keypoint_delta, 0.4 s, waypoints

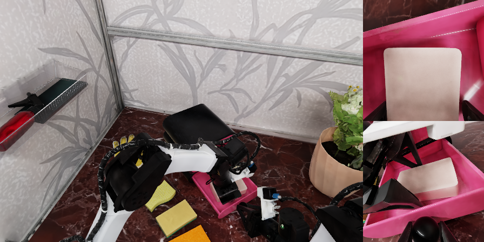R 203 726 394, -49 34 80, 85 36 38, 31. L 153 726 467, 28 94 21, 32 11 -94, 83. Camera 760, 0 66 75, 100 0 0

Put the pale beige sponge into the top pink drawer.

R499500500527513511475491488 L501501501496501507498499498
